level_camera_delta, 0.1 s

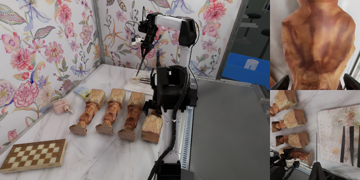R 49 437 974, -34 87 -36, 38 48 79, 2. L 103 639 612, -5 100 -1, 95 5 -30, 95. Camera 675, -1 59 80, 100 1 0

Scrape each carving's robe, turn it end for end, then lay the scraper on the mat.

R500500500500500500498 L501501507503499499501
